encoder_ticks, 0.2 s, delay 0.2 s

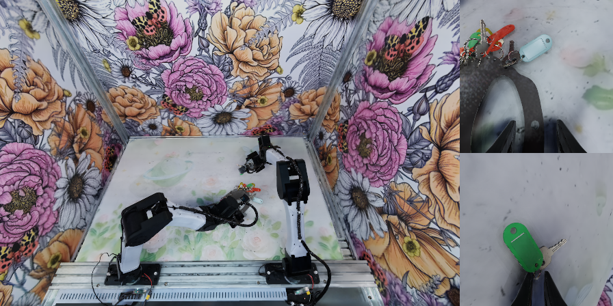R joints 7 133 99 -32 -29 -116, 511 -165 17, 29 50 -82, 70 48 54, 12. L joints -62 116 58 15 -6 -2, 248 -122 14, 44 -59 -67, -83 -56 -5, 40. Camera -135 -71 885, 65 0 -76, -1 -100 0
2130,3562,3180,1684,1723,731,12,1344,3369,2707,2221,1977,2021,40

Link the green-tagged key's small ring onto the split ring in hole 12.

2131,3563,3187,1668,1725,729,12,1344,3371,2704,2210,1975,2023,40
